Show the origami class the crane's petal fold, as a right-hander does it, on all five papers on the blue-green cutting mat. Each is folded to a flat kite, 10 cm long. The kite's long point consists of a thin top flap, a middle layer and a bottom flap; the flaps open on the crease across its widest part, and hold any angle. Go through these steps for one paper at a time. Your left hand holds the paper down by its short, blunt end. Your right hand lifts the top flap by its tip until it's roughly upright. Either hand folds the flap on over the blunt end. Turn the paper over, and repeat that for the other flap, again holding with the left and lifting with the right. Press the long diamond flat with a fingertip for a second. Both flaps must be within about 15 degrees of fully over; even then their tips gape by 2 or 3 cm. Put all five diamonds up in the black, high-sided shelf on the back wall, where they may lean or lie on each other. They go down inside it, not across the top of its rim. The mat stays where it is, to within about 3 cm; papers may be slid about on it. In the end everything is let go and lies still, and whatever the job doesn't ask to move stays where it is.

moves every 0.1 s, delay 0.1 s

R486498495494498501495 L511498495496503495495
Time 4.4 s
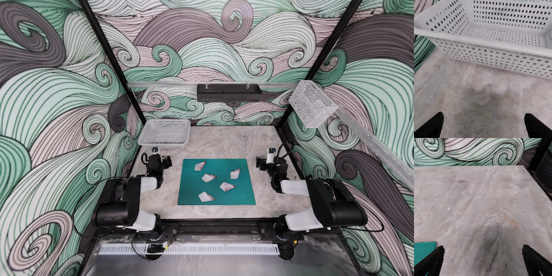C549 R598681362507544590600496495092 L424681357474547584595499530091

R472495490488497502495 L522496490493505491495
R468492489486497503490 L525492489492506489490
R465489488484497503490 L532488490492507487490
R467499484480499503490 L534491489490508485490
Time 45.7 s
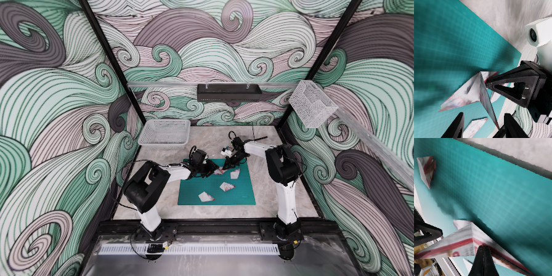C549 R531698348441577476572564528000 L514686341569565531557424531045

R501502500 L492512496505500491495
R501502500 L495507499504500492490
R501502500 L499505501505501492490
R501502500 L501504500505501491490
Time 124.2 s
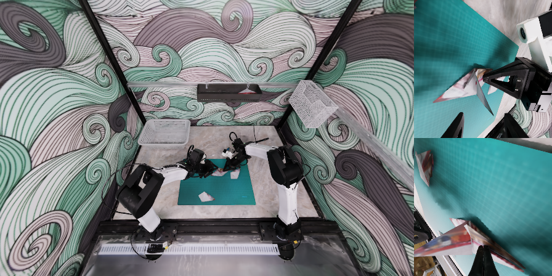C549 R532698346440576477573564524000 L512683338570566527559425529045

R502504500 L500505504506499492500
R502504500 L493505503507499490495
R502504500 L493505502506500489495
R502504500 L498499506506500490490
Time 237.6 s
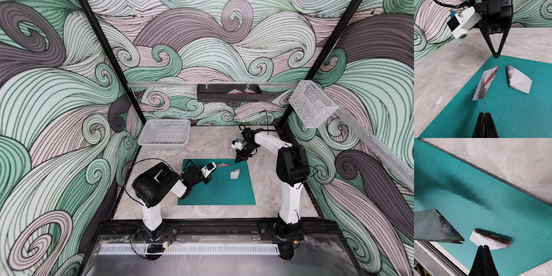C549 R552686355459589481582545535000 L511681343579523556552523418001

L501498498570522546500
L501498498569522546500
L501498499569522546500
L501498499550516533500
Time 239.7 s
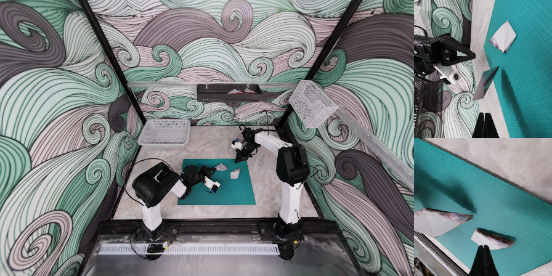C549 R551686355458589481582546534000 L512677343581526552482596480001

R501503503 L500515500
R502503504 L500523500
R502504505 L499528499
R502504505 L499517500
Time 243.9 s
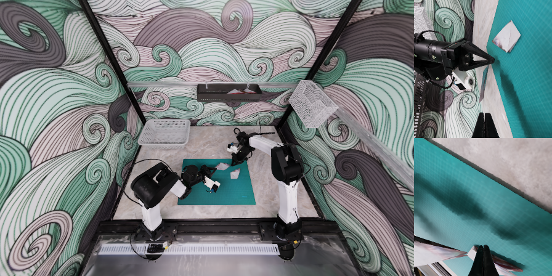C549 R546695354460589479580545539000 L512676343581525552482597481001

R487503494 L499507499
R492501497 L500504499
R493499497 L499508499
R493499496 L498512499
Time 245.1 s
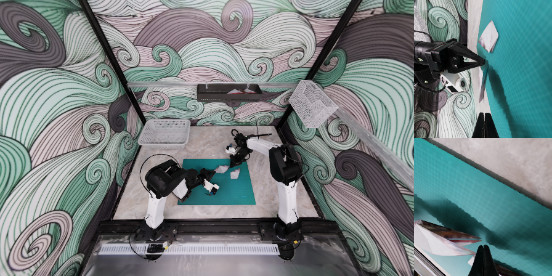C549 R545697353462590479582544538000 L511685342581526552482596480001

R515497511
R516501509
R517502508
R519503508
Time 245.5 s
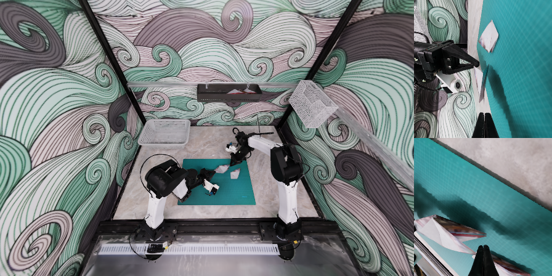C549 R544694354458588478579548539000 L511685342581526552482596480001

R520502509500501497500
R521501510500501497500
R521502509500501496500
R519503509500501496500
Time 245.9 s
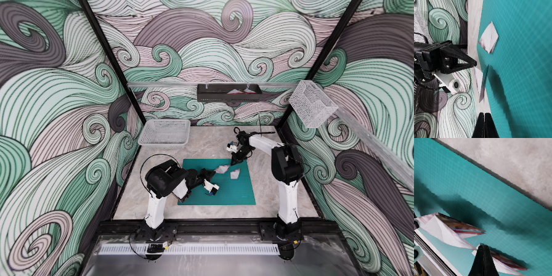C549 R545692354457588478578548539000 L511685342582526552482596480001

R517505508500501496500
R517506507500501496500
R517507507500501496500
R516507507500501496500
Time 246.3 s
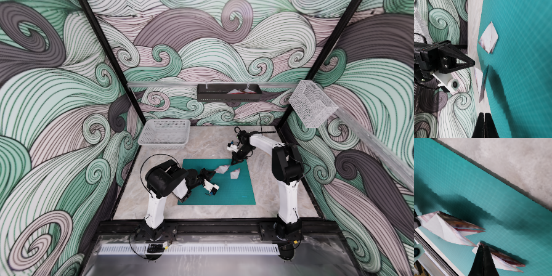C549 R546691354457588478578548539000 L511685342582526552482596481001

R515507507500501496500
R511509504500500496500
R507509500499500496500
R503508498
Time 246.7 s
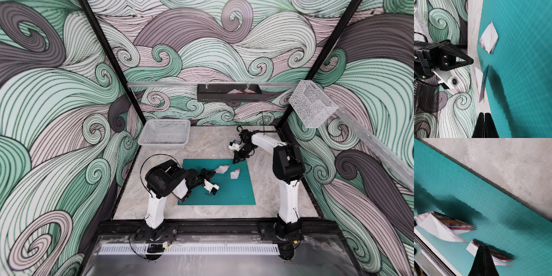C549 R549692357458588479579547539000 L511685342582526552482596481001

R501504499
R500502499
hold
hold
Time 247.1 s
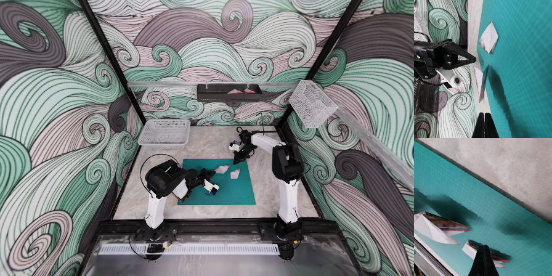C549 R550693356460589479580545539000 L511685342582526552482596481001

hold
L500500501500500500519
L500500501500500500519
L500500501500500500512
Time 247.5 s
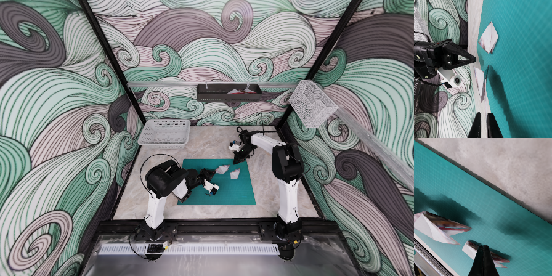C549 R550693356460589479580545539000 L511685342582526552482596481013

hold
hold
hold
L495502496496500507500
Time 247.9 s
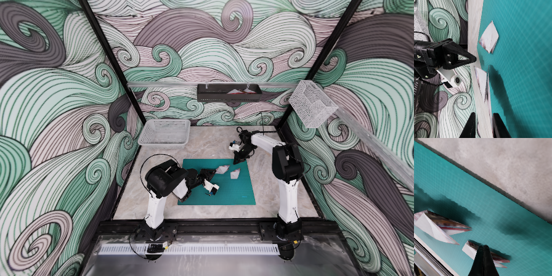C549 R550693356460589479580545539000 L511685342582526552482596481019

L490504493492500513500
L486503490489500518500
L482504489487500520500
L474510482488499517500
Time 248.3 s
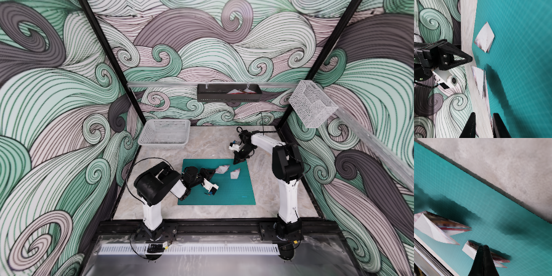C549 R550693356460589479581545538000 L510683341579535550473593476019

L466512478490499513500
L465503475493499509500
L470492476495500505500
L484488483480490491500
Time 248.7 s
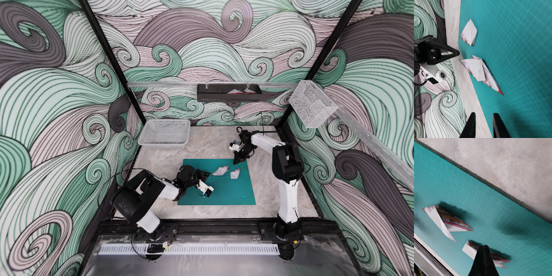C549 R550693356460589479581545538000 L501682337574548548464588468019

L492495487463479478500
L496506489447470468500
L497508491440464463500
L498505493438461460500
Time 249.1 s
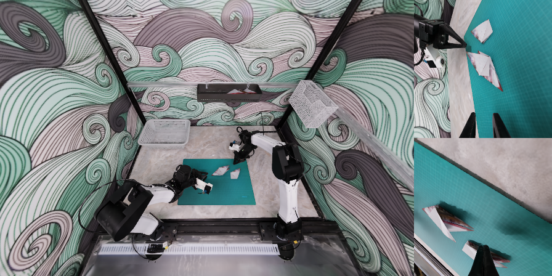C549 R550693356460589479581545538000 L498680335574547548489579440019

L498503494436460458500
L498502494436459457500
L498502495435458457500
L498502495435458457500
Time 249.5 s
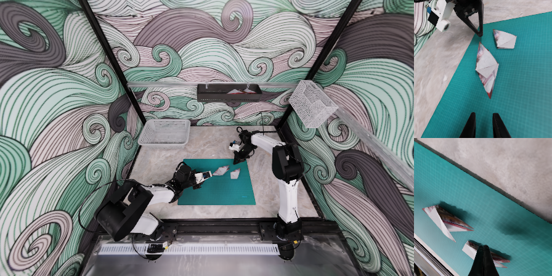C549 R550693356460589479581545538000 L497682334573546550542528414019

L498501495436458457500
L499500496436458457500
L498500496436458457500
R499500499498500504500 L498500496436458457500
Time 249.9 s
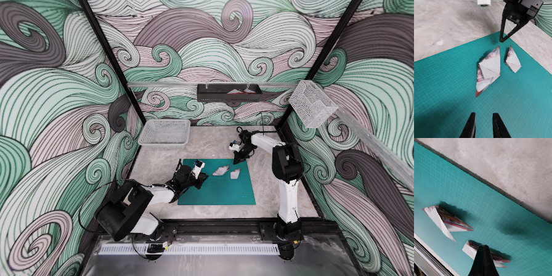C549 R550693356460589479581545538000 L497684331571547552570458443019

R498501498497501508500 L498500497437457457500
R496501498495501511500 L511503505449469470495
R497501498495501512500 L523507513462481483495
R497500499497501510500 L523505513477491492491
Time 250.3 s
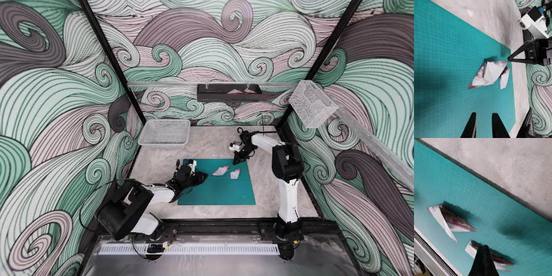C549 R549694356455586476578551535000 L499685331569551552558418504016

R496498498497500510500 L525504513484496497493
R496497498497500510500 L523506507487499499494
R496498498497500510500 L524509508487501501495
R498499498498500507500 L517507503491501501500
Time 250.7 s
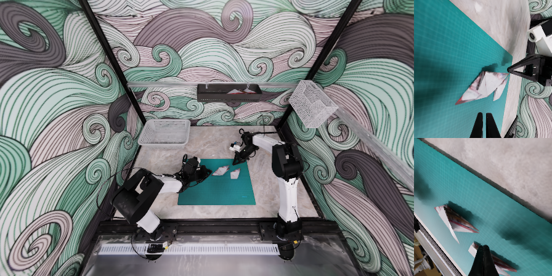C549 R549695355447581474574559532000 L507686337569556546553418521002

R498498499499499505500 L514505502492501502500
R499497499500499503500 L512505500493501502500
R499498499 L514505502493502502500
R500498499 L512504501494502501500
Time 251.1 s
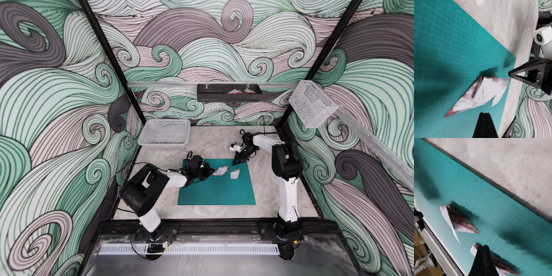C549 R548695355444578473572562531000 L511687340568560542554420526000

L511504499494502501500
L510504499495501501500
L511503499495501501500
L511503500496501501500
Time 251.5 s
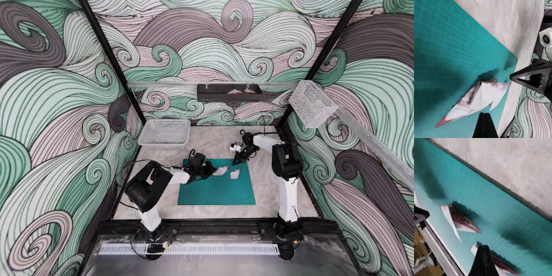C549 R548694355443578473571563531000 L514688341569562539554421530000

L509502499497501501500
L506502497
L504501496
L504500496
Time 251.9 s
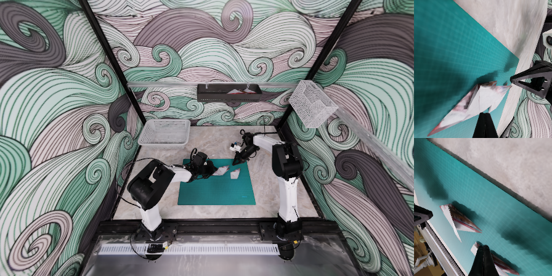C549 R548694355443578473571563531000 L516689342568563537554422531000

L504500496
L504500496
L503500497
L502499499
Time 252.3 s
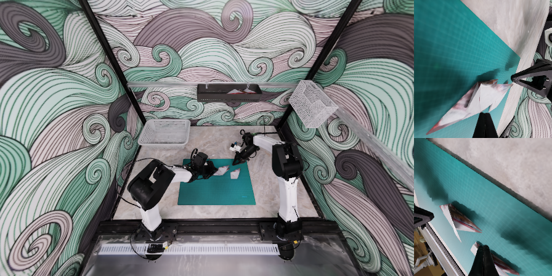C549 R548694355443578472571563531000 L516689341569563536555423531000

hold
hold
hold
hold
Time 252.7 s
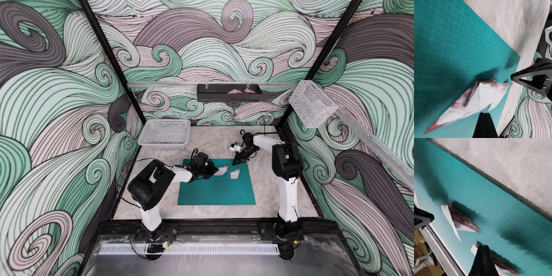C549 R548695355443578472571563531000 L517689341569563536555423532000

R498502499 L500503500
R497505497 L500507499500501500500
R496506497 L501510499
R495505499 L501512499
R495503502 L501512499
R494502503 L501512499
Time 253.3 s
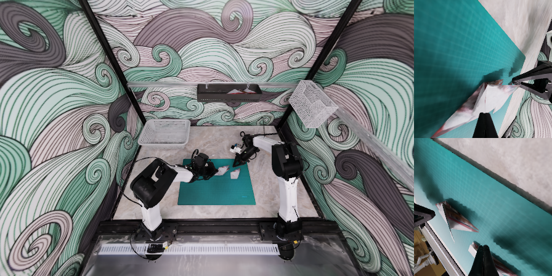C549 R549697353444577471571563530000 L517692341568565534556424533000

R494500503 L500513499
R494499504 L499515498
R490498502 L499511498
R486498499 L498509497
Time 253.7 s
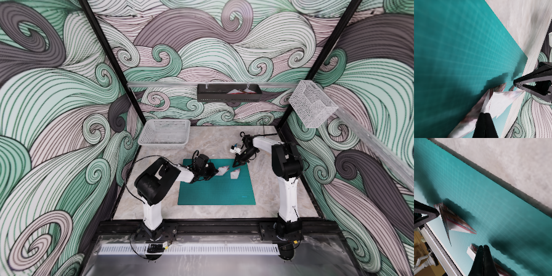C549 R548698353443577472572563530000 L518694342569563535555423531000

R481497497 L496509495
R479494496 L496509494
R479483499503501501500 L496509494
R481474501504501502500 L496509495
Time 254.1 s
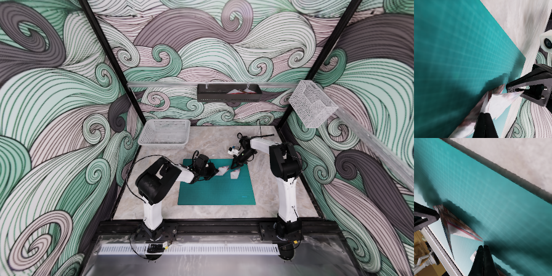C549 R545699350444577469572563529000 L518694342570562536554421530000

R480465500505501502500 L496509495
R478459499505501502500 L496508495498501503500
R472458495504501502500 L496508495497501503500
R466461492503501501500 L496508495497501503500
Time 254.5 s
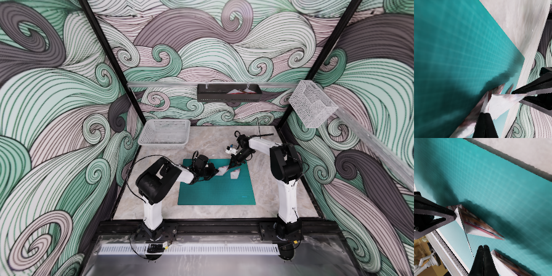C549 R540693349444578471572563530000 L518695342570561537554421529000

R460470490503501501500 L497508495497501503500
R457477490503501502500 L496508495497500503500
R462485493503502502500 L497508495497500502500
R467492497504503503500 L497507496497500502500
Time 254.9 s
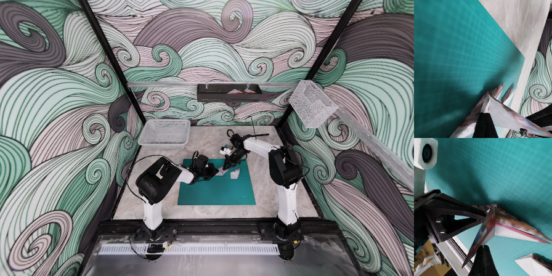C549 R529688343446578469572562530000 L518695342570561537554421529000

R479492502504503503500 L497507496498500502500
R487491505505503503500 L497506496498500502500
R503495513506502503500 L497506496498500502500
R516502517505501503500 L497506497498500502500
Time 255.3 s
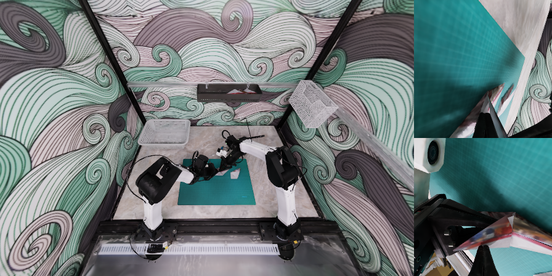C549 R524689341445578469573563528000 L518695342570561537554421528000

R520504517505500503500 L497506497497500502500
R520512517505500502500 L497506497497500502500
R515521511503499502500 L497506497497500502500
R507524506503498501500 L497506497
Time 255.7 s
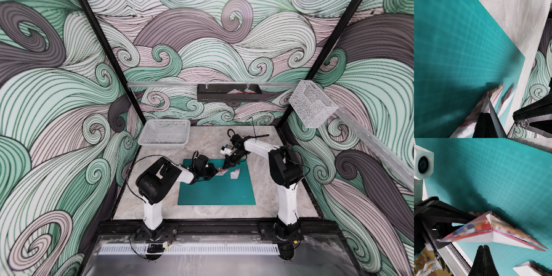C549 R531691346443578473573563528000 L518695342570561537554421528000

R501524504503497501500 L497506497
R497518505503498501500 L497506496
R496513507504498502500 L497506497
R497510506504499501500 L498499497
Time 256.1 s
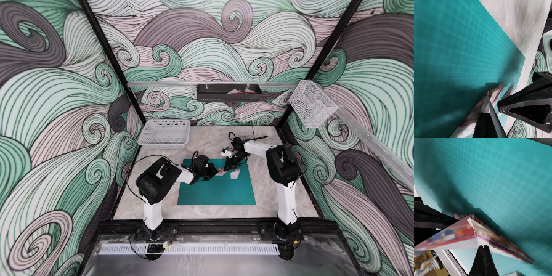C549 R533697345444577471572563528000 L518695342570561537554421528000

R497507505503499501500 L498493498
R497505504503499501500 L498486498
R497504504503499501500 L498480499
R497504504 L491471496
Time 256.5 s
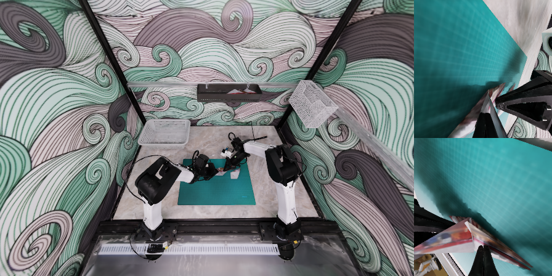C549 R532698346443577472572563529000 L518694341569564534556423531000

R498505504 L488465496
R498505504 L486461497504499497500
R499504503 L494460505507499494500
R500504502 L501453514510499492540
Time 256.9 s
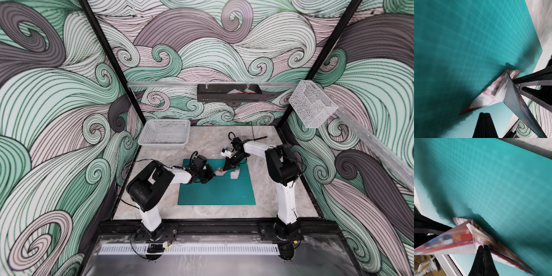C549 R532698346442577473571564530000 L512694334564572527562431538000

R501504501 L506450518512500491540
R502504501 L507447519513500490530
R502504500 L508446521514500489507
R502504500 L509447522514499489500
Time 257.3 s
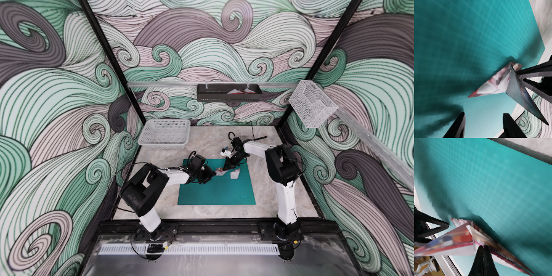C549 R532698347442577473570564531000 L509691332563574525563433539043

R501504499 L510447523514499489500
R502504499 L511447523514499489500
R502503499 L511445524515499489500
R502503500 L512447525515499488500
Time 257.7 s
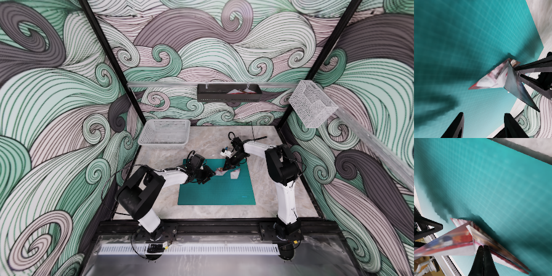C549 R532698347442577473570564531000 L508689331562574524563434540045

R502503499 L513449526516499488500
R502503499 L513452526515499488500
R502503500 L514452526515499488500
R502503500 L514452526516499488500
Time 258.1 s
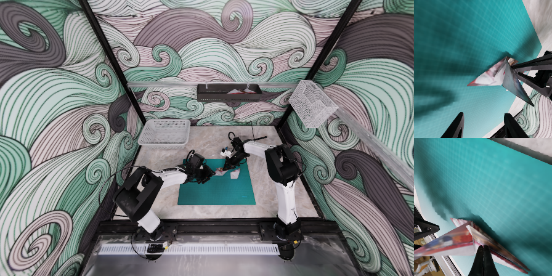C549 R532698347442577473570564531000 L508688331562574524563434540045

R501503499 L514452527516499488500
R501503500 L513456525515500489500
R501503500 L511467520512500491500
R502503500 L508482512508500494500
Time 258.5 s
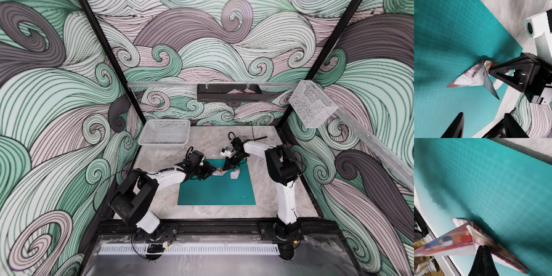C549 R532698347442577473570564531000 L510680335567568531559427535045

R502503500 L505493505504500497500
R502503500 L503497503
R502503500
R502503500
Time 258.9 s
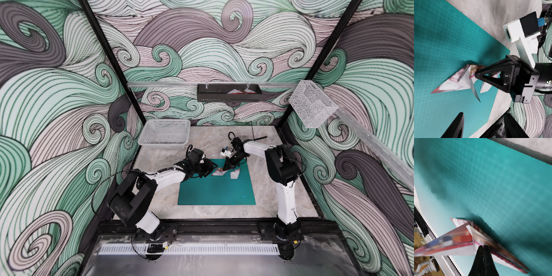C549 R532698347442577473570564531000 L511676338569564534556423531045

R502503500
R501503500 L500502498
R501503500 L500503498
R501503500 L499503498
R502503500 L499502499
R502503500 L499503499
R502503500 L499502499
R502503500 L499502499
R502503500 L499502499
R502503500 L500502498
R501503500 L500502499
R501503500 L499502499
R502503500 L499502499
R502503500 L505510501
R502503500 L510517503
R501503500 L514524507
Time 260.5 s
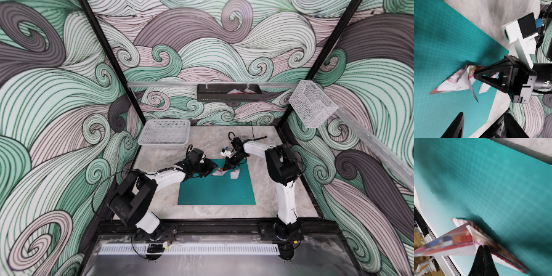C549 R532698347442577473570564531000 L512677338569563534555423531045

R502503500 L517526508
R502503500 L509520506503499497500
R502503500 L499512505506499494500
R501503500 L493511503507499492495
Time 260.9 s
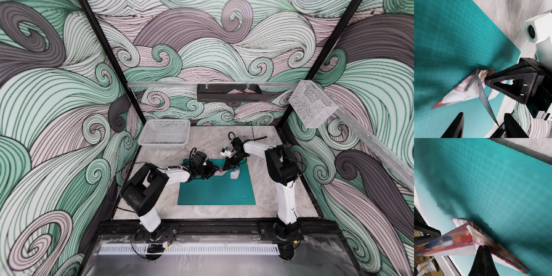C549 R532698347442577473570564531000 L514686338569565532556424533045

R501503500 L493513501506499491495
R502503500 L497508504505499493490
R502503500 L500507505505500493490
R502503500 L502504506506500492490
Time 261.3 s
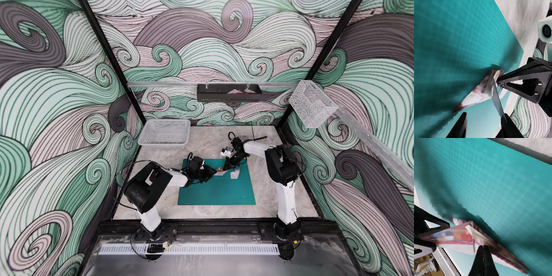C549 R532698347442577473570564531000 L512691336572560535552420531035

R502503500 L500508505505500493491
R502503500 L499507504504500495494
R502503500 L500504504504500495490
R501503500 L501503504504500494490
